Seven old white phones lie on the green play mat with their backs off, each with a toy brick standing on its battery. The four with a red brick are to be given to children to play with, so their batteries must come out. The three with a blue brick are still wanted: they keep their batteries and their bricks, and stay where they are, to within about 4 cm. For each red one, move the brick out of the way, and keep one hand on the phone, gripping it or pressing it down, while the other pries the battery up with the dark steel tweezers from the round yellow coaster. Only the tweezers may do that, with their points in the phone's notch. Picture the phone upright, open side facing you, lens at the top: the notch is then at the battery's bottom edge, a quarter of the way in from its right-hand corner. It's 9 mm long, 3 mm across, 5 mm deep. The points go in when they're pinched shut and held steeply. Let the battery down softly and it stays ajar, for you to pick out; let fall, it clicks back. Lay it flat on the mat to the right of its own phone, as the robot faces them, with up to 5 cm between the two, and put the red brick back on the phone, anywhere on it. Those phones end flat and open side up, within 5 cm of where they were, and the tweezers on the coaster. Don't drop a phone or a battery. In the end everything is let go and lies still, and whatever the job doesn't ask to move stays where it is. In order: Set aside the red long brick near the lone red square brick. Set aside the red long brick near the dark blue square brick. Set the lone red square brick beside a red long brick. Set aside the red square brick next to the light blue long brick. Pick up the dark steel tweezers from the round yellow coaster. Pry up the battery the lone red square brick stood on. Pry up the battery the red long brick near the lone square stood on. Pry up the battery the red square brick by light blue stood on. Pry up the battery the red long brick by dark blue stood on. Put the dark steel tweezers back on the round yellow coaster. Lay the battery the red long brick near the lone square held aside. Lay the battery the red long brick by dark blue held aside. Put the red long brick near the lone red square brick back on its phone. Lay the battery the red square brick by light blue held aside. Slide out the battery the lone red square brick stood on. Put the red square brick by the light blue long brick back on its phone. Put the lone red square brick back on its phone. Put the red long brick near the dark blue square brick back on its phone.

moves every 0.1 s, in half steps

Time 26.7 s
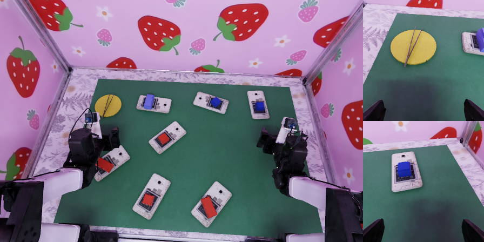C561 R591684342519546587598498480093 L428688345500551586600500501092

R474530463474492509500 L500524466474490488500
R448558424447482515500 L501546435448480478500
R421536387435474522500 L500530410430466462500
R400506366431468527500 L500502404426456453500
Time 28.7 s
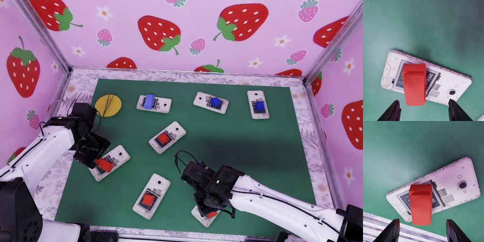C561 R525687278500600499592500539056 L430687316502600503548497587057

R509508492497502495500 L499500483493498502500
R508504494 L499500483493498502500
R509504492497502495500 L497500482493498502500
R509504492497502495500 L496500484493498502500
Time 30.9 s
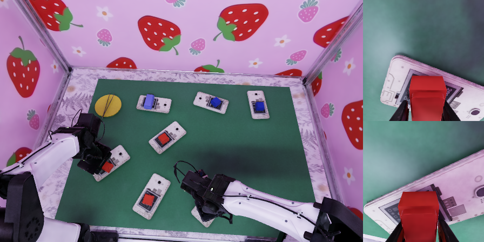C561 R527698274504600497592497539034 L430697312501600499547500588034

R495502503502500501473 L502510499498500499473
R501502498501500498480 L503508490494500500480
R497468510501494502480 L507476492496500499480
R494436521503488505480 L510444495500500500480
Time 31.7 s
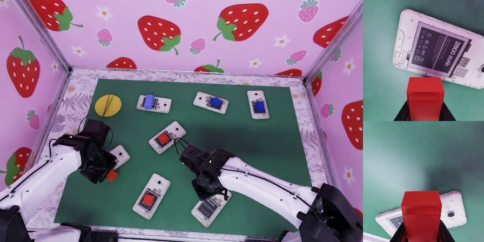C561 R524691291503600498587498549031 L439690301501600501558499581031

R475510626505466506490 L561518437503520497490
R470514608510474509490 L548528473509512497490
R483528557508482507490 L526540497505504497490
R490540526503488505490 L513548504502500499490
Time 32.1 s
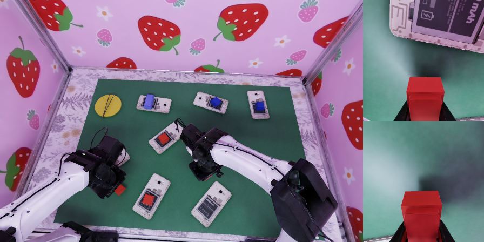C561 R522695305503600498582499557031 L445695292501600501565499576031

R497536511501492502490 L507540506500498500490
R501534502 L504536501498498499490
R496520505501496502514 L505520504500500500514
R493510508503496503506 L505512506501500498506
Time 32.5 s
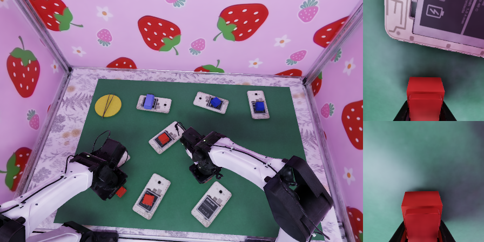C561 R523700304504600497581498559032 L445699292500600499564500577031

R498506506499498502520 L501508496498500501521
R505506497496498499512 L498506487493500502512
R505464497498498499508 L496472484493500502509
R503422497 L495440482491500503500
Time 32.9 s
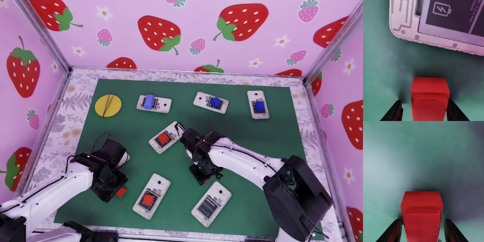C561 R524699303506600495581498559052 L444699290499600497564503577052

R485390514507498506500 L507410492496514501500
R467368532515498513500 L520394502503528497500
R431392571523498515500 L549416490501566496500
R404426596525500514500 L570440475498598499500
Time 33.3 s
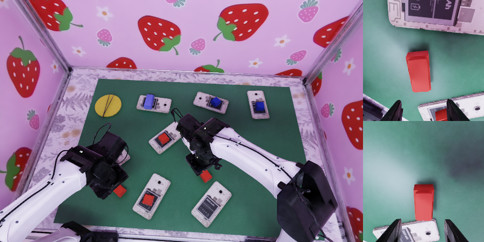C561 R517683311500600503580498559052 L449685290501600500577499564052

R376456621530498517500 L591460467496620501500
R366478633532500520500 L598468471498626499500
R368488632533500522500 L606480480503622497500
R365484635536502527500 L613486486508618494500
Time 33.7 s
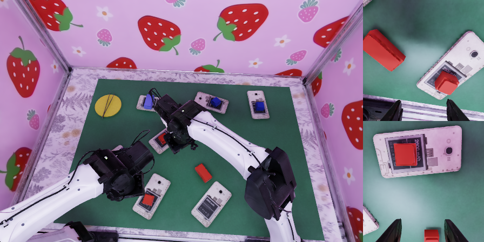C561 R497681330492598517580496560052 L464681284500600499600500506052

R387498610532502524500 L589508489506596493500
R409514587527502523500 L569528492504576495500
R447528543512500514500 L536536498501540498500
R470530518503498509500 L517540499498516501500
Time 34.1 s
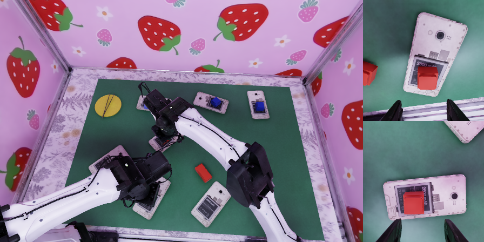C561 R487685340486596525580496560052 L472684282501600500596499473052

R478514512503498509500 L508528500
R480504511503500509500 L510516503
R480500511503500509500 L511506503
R480496511505500510500 L511506503
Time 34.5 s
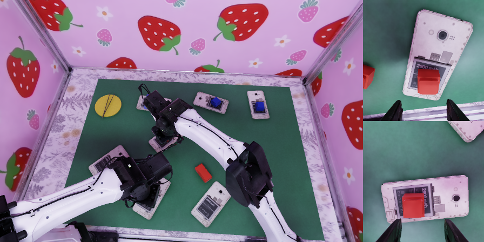C561 R487687340486596524580496560052 L472686282500600499596500472052

R480496511503500509500 L510506503
R480496511503500509500 L508506502
R483494509504500507500 L506504500
R485494508505500506500 L504500499
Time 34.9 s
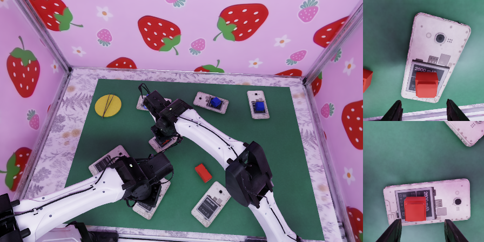C561 R486687341484595526580497560052 L473687282500600499596500471052

R490496505
R493498502
hold
hold
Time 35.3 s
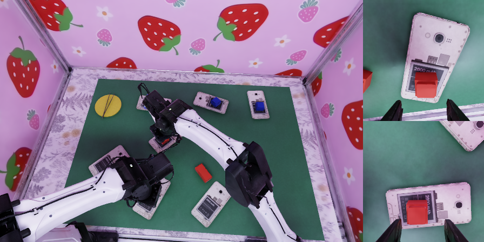C561 R485686342483595527580498560052 L473687282500600499596500471052

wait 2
R488518498501498502500 L509520498503500497500
R476536495505496506500 L517542499504502493500
R482560490501496502500 L511556497
R494574486496498499500 L504556499501498498500
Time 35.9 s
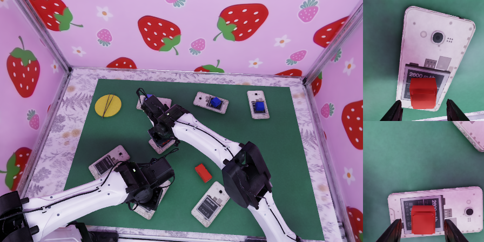C561 R482692340481594527579498561052 L473693281500600499595499469052

R503558490 L502538501501498498500
R509542497497502497500 L500526500500498500500
R509524498499502498460 L498516499500498500460
R506512502500500500460 L498510501500498500460
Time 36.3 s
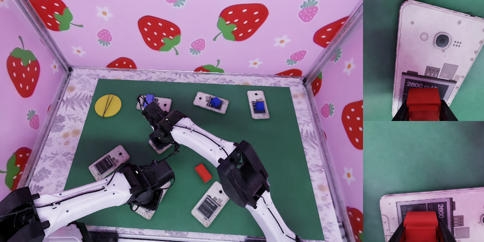C561 R482698339482595526579498561032 L473697281500600498595499469032

R509508497499500498477 L491506495499496504477
R513510491495500494480 L484506491496496505481
R512456502502500501480 L495472490499492502481
R509400513510498509480 L503440490502486501481
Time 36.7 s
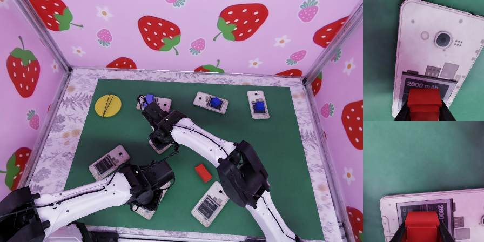C561 R482698339482595526579498561031 L473697280499600498595500469030

R541400502511496512490 L536442457502488499490
R576404491514494515490 L575452431504488493490
R619428465512492510490 L584486423505494491490
R642452459510494507490 L578508436503492490490
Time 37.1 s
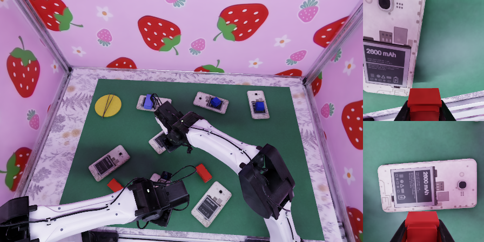C561 R495690333480594526578500562031 L483691268501600499594498465030

R648470453509494505490 L543534467502488494490
R647476448509494505490 L519548487501488498490
R628474457510494507490 L501542498500490500490
R610474468512494508490 L487540496500492506490
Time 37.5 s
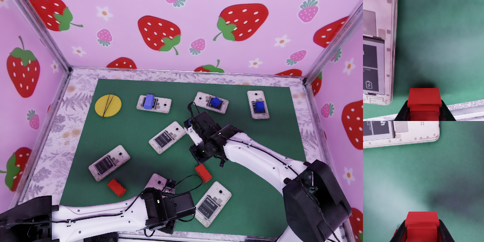C561 R520691323481595525579500561031 L486698265500600498595499468030

R571490486514494508490 L492522500501494502514
R544510492511494505490 L498512501502494501507
R521534494506494502490 L488508498501496504520
R511548493500494500490 L478506496500496508512
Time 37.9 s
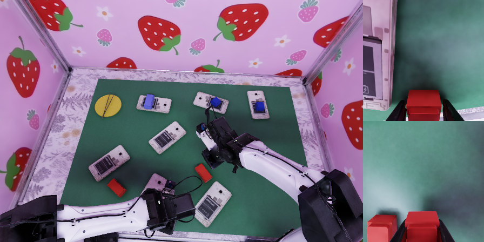C561 R528694321480594527579500561031 L485700265500600498595499468047

R509544492498496499490 L478468496500498508509
R511542491497496497490 L480430498500498506500
R511524491499496498514 L490400520504504493500
R508510494500496500506 L503382545507510477500
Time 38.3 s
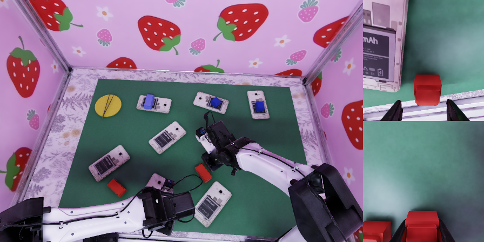C561 R528700320480595525579500561032 L484694264498600498594501467052

R511506491498498499520 L475408591513510464500
R515508484495498496512 L445440628517506459500
R515476484495498496508 L420456654523504457484
R513444483497498497500 L420460662528506454484
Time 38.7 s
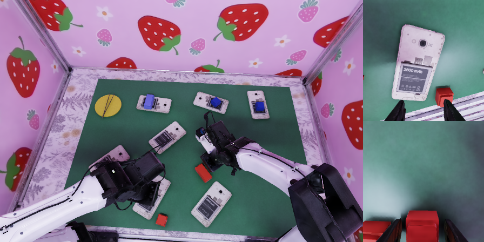C561 R529699320481595524579500561051 L474681286520598507595483473041

R512418489498498499500 L428458669542508458491
R507396498506498502500 L435456675554508460500
R506422500 L432454684562508467500
R508460494501502496500 L427446700570506469500
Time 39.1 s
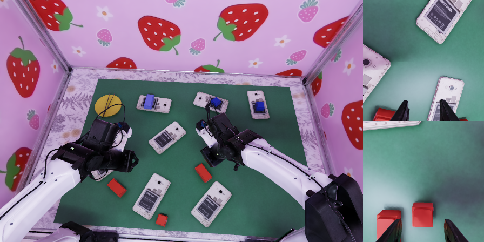C561 R528688322479594527579500561051 L458678313534590528593472476037

R512488487498502493500 L421456702573502480500
R512494487497500495500 L420462697576498490500
R511492491 L416446704587496497500
R510492495 L409430713594492501500
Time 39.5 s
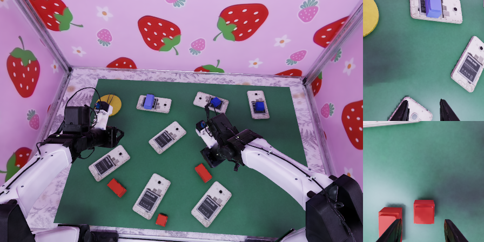C561 R528688321480595526579500561051 L442680339535577553593474476037

R510492495 L397434709593486516500
R510492495 L388438706593478526500
R510492495 L394446694587478530500
R507490498 L395452682580476532500
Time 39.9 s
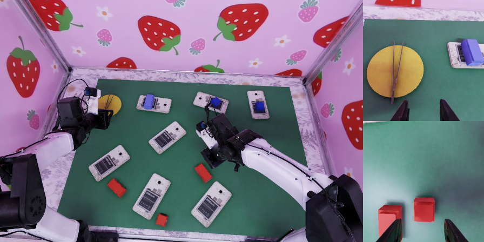C561 R528688320481595524579500561051 L427684365523560576597490479037

R506490500 L414468646565480526500
R504490501 L433482611552484520500
R502494501 L468500564533492510500
L495514532518498501500
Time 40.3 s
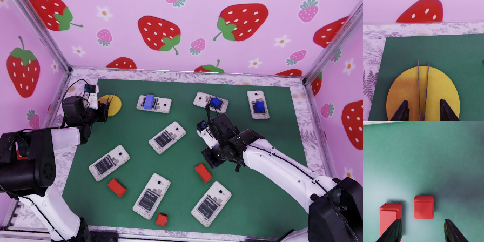C561 R528687320481595525579500561051 L420692377514552585599500484037

L499496518515500498500
L497480516515500498500
L493474515515498500500
L496476513515500500500
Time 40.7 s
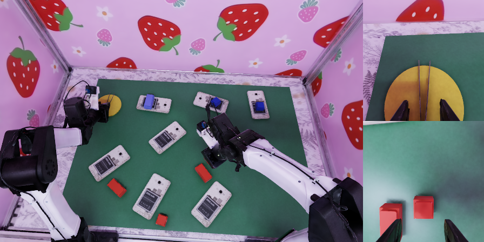C561 R529687320481595525579500561051 L420693378514551585599500484037

L495476511513500500500
L495478511513498500500
L497482510509500498500
L498488506507500498500
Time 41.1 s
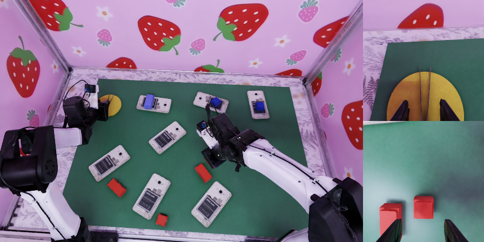C561 R529687320481595525579499562051 L420691380514547587599501484037

L499496502
hold
hold
L501506498
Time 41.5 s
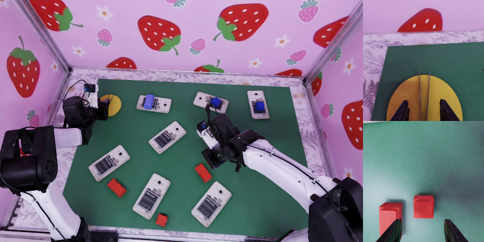C561 R529687320481595525579500562051 L420690380514545588599501484037

L499506498
L499504498
hold
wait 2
L502506515501502502500
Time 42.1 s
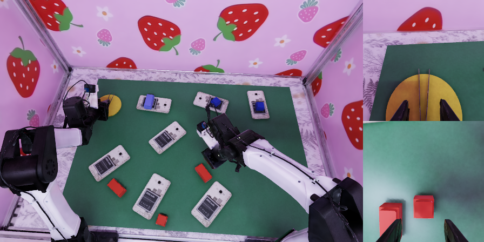C561 R529687320481595525579500562051 L420690380514545588599500484037

L505512531506504502500
L507520533508504502500
L505512531510504503500
L504508520510502503500
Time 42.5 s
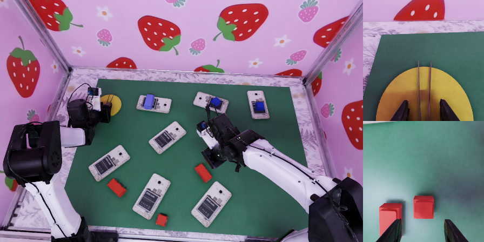C561 R529687320481595525579499562051 L420698381515547587599499483037

L502508513510502503500
L500508506508500502500
L496512499503500503500
L497512495
